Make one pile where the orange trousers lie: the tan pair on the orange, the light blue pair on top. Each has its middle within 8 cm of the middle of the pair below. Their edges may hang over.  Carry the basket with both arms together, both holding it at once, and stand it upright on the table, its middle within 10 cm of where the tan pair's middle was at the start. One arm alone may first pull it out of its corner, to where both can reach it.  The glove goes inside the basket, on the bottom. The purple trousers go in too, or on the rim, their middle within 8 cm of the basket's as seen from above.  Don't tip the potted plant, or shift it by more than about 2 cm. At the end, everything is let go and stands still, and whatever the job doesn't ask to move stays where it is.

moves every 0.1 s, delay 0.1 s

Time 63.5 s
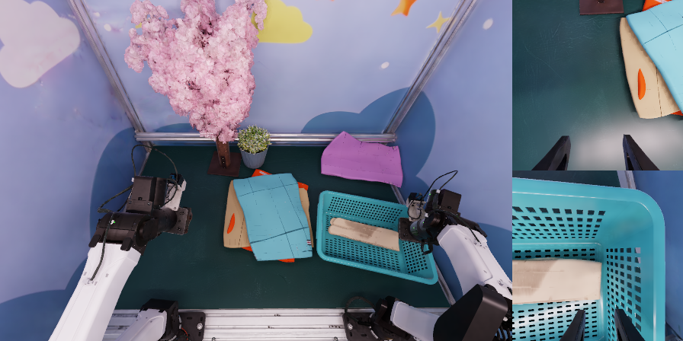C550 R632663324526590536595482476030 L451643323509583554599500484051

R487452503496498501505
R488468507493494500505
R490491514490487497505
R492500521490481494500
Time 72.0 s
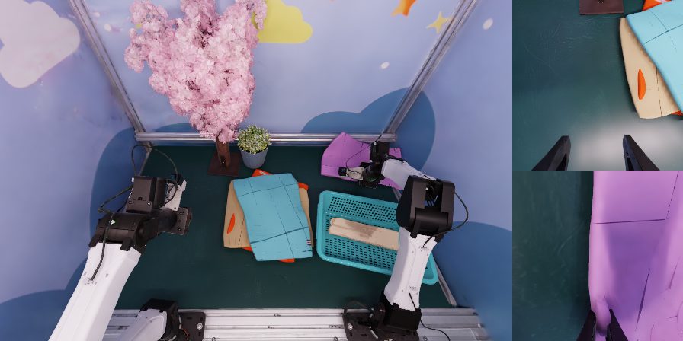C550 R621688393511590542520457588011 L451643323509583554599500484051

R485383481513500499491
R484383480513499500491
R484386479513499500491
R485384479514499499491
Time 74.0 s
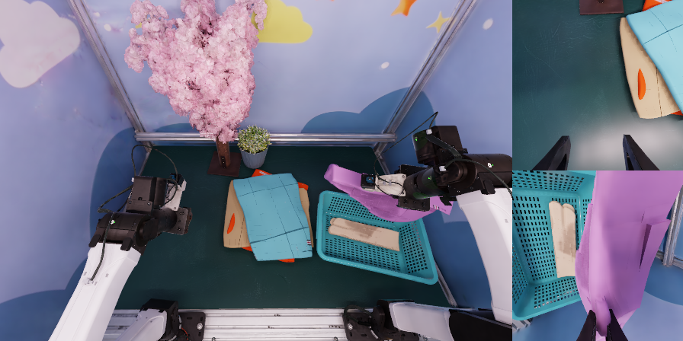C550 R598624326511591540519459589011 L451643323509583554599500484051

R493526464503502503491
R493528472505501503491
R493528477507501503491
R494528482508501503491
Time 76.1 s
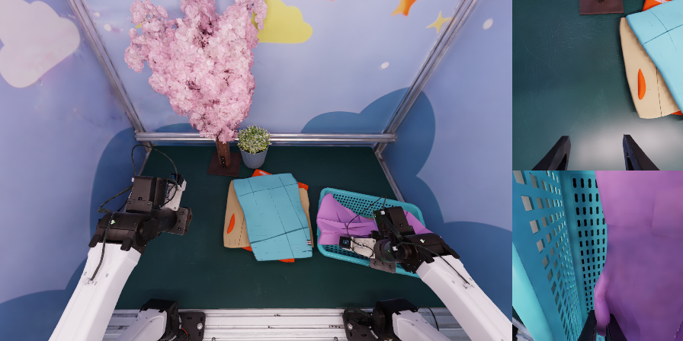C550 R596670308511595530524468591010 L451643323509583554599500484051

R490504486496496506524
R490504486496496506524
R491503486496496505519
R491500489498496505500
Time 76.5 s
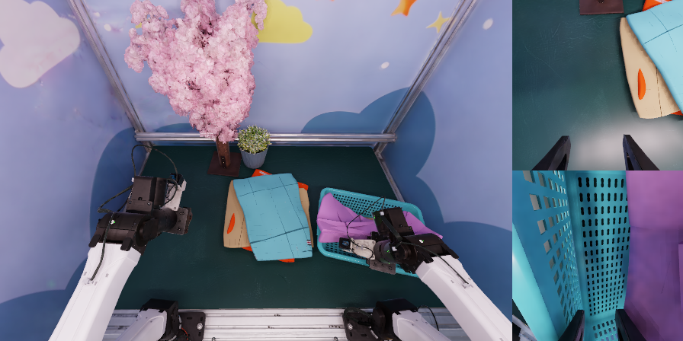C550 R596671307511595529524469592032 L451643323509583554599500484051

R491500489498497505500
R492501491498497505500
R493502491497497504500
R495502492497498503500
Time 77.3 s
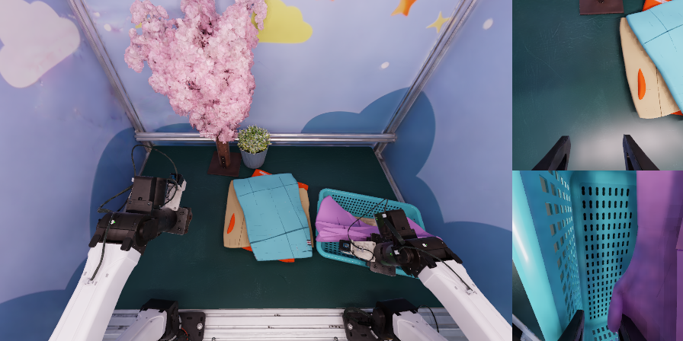C550 R594670306506595530522469593032 L451643323509583554599500484051

R499502495
R499502495
R500502496
R500502496
R500502496
R500502496
R500502496
R500502496
R500502496
R500494496500501500500
R500486497502501500500
R501468498506501500500
R503452502510502500500
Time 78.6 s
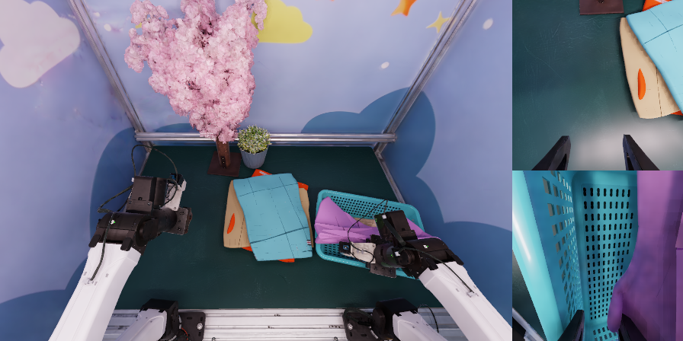C550 R593670304504596529521471593032 L451643323509583554599500484051

R509433513517503499500
R515421523523503497500
R523415532527504496500
R528414536528504495500
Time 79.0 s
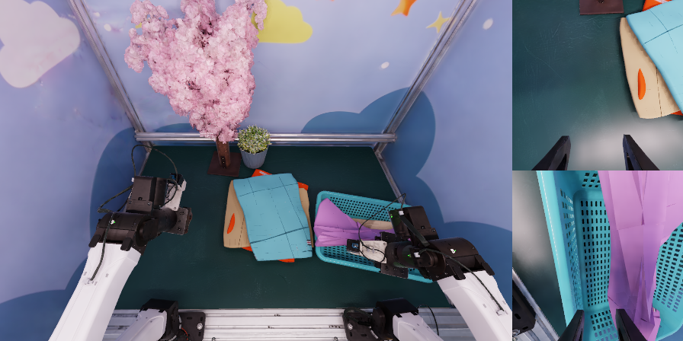C550 R592654302499594535522466592032 L451643323509583554599500484051

R529421536526503494500
R527426536525502493500
R524436533522501493500
R522442530521501492500
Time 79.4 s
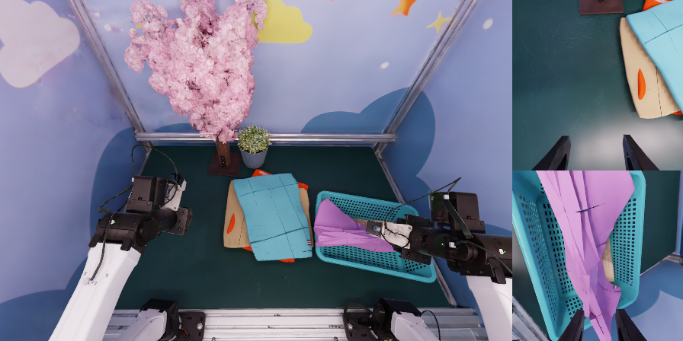C550 R598635309499586551525451584032 L451643323509583554599500484051

R520452525518502492500
R518459521517503492500
R517467518515504492500
R517471516513505492500
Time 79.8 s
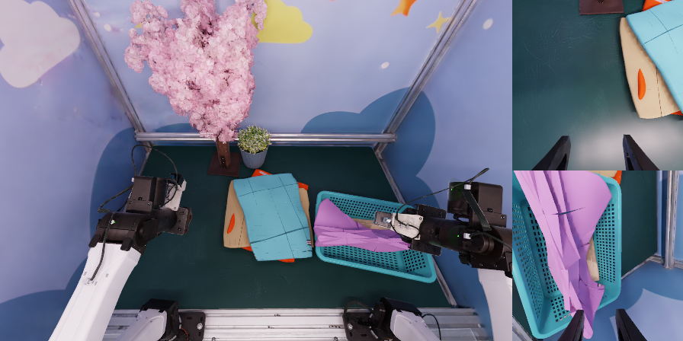C550 R599628312497583556522446581032 L451643323509583554599500484051

R517472516513505492500
R518472516513506492500
R518472516513506492500
R518472516513506492500
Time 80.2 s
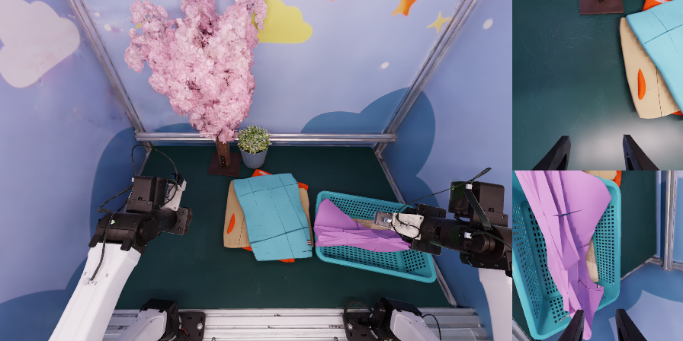C550 R599627312497582557522445581032 L451643323509583554599500484051

R517475515512506492500
R515482513510505493500
R511489510507504495500
R508492507505503496500
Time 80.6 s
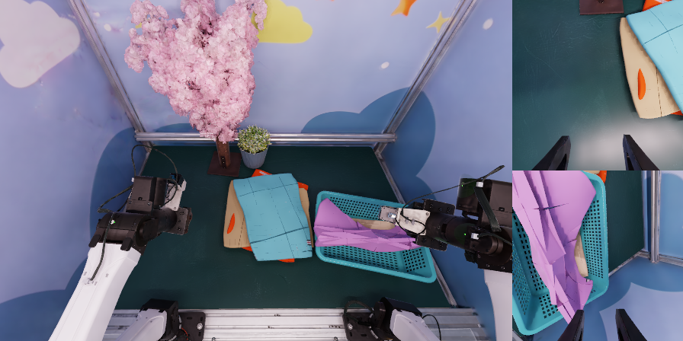C550 R602622314502578563522439576032 L451643323509583554599500484051

R504495504503501498500
R501497502
R499498500
hold
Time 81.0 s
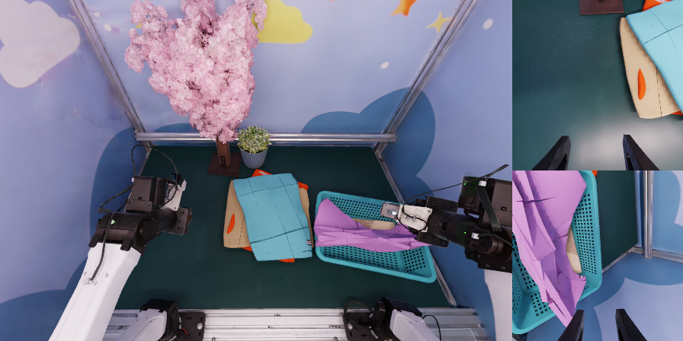C550 R603621316506576565522436573032 L451643323509583554599500484051

hold
hold
hold
hold
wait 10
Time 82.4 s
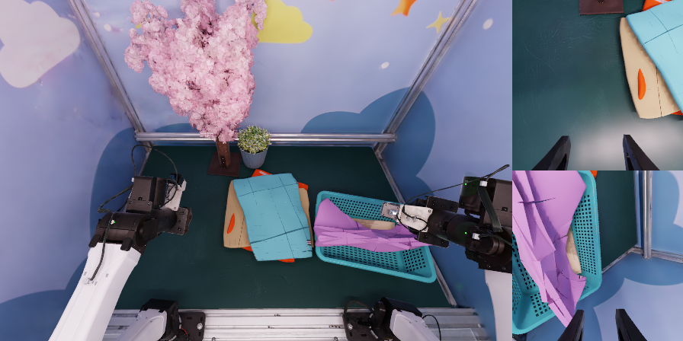C550 R603620316505576565522435573032 L451643323509583554599500484051

hold
hold
hold
hold
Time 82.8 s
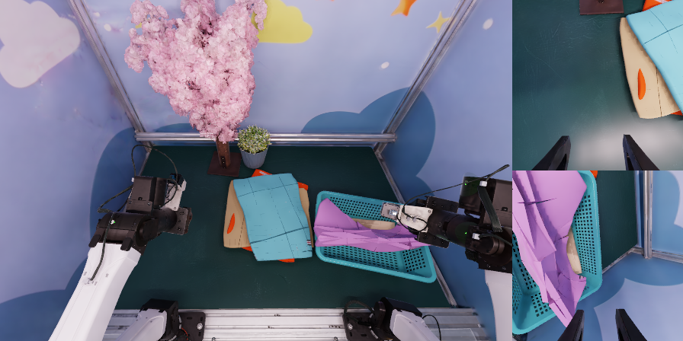C550 R603621316505576565522436573032 L451643323509583554599500484051

done
